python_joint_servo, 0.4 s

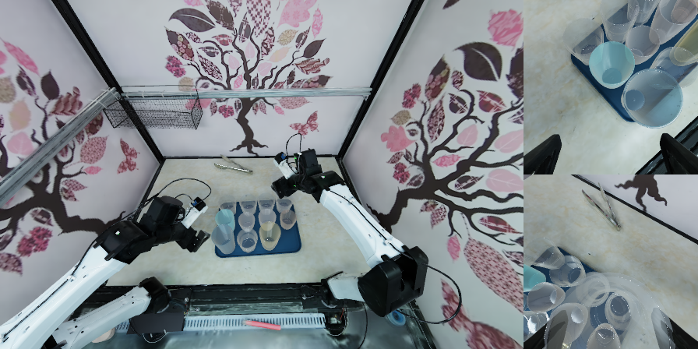R joints 19 81 75 -41 -12 -13, 360 -146 246, 56 41 -72, 59 -80 0, 82. L joints -35 54 54 -57 4 6, 194 163 203, 43 -36 -83, -64 -77 0, 89. Camera -61 -59 800, 64 -1 -77, -2 -100 0
right.servo_j([0.333, 1.416, 1.307, -0.712, -0.209, -0.232])
right.gripper.move(0.082)
left.servo_j([-0.613, 0.937, 0.949, -0.993, 0.070, 0.096])
left.gripper.move(0.089)

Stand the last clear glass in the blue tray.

right.servo_j([0.216, 1.134, 1.109, -0.838, -0.335, -0.361])
right.gripper.move(0.059)
left.servo_j([-0.457, 0.933, 1.012, -1.078, 0.165, 0.241])
left.gripper.move(0.090)
